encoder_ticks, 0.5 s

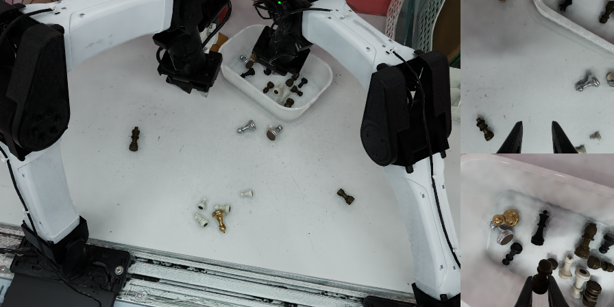R joints 34 142 129 -57 -1 49, 466 13 64, 29 18 -94, -23 -94 -25, 15. L joints -25 105 84 -60 0 -16, 345 146 112, 14 -7 -99, -15 -99 5, 32. Camera -121 3 717, 48 8 -87, 17 -98 1
2435,3669,3517,1400,2041,2611,15,1767,3247,3009,1368,2051,1871,32

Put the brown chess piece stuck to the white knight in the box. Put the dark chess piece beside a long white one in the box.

2436,3692,3459,1528,2042,2452,0,1802,3191,2913,1388,2065,1858,34
